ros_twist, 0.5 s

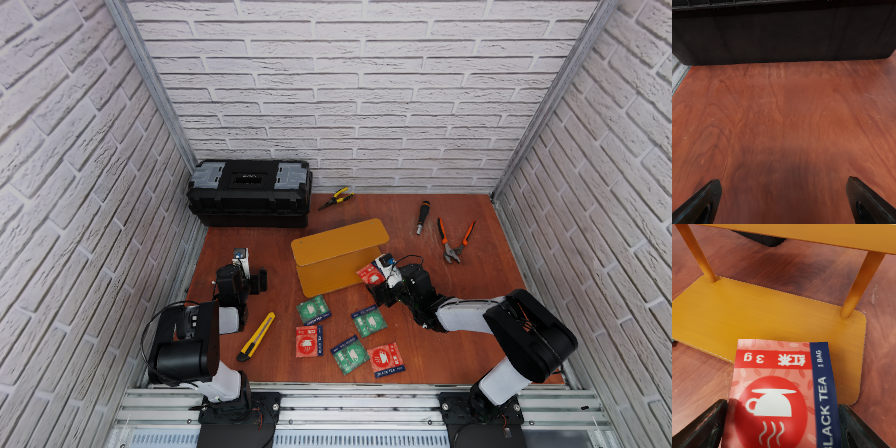R 338 -71 63, 65 51 -56, 60 -80 -3, 77. L 374 346 58, 86 8 -51, 5 -100 -7, 89. Camera -115 62 931, 61 0 -79, 0 -100 0

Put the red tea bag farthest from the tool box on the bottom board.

right_twist: {linear: {x: 0.043, y: 0.033, z: -0.021}, angular: {x: 0.05, y: -0.15, z: -0.31}}
right_gripper: {position: 0.073}
left_twist: {linear: {x: 0.000, y: 0.000, z: 0.000}, angular: {x: 0.00, y: 0.00, z: 0.00}}
left_gripper: {position: 0.089}
